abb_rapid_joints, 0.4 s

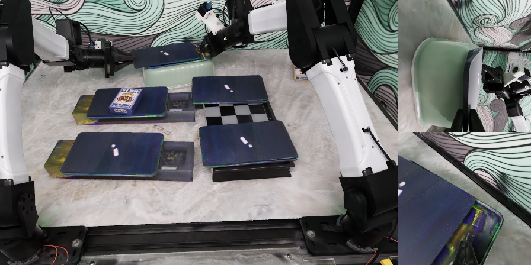R joints 17 144 117 -10 -25 -18, 607 -43 85, 56 62 -55, 74 -67 1, 0. L joints 4 139 94 7 65 -55, 558 182 80, 39 -88 -26, 10 -24 97, 7. Camera -218 -13 508, 71 -1 -70, -3 -100 -2
T_ROB_R: MoveAbsJ [16.9,144.2,116.7,-10.5,-25.3,-18.4], vmax, fine, tool0;
T_ROB_R: g_MoveTo 0.0;
T_ROB_L: MoveAbsJ [3.6,138.6,94.0,7.3,64.5,-55.2], vmax, fine, tool0;
T_ROB_L: g_MoveTo 7.5;

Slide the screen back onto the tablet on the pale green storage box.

T_ROB_R: MoveAbsJ [16.9,144.3,116.2,-11.2,-25.5,-18.0], vmax, fine, tool0;
T_ROB_L: MoveAbsJ [3.4,138.3,94.0,7.0,64.1,-55.7], vmax, fine, tool0;
T_ROB_L: g_MoveTo 4.2;
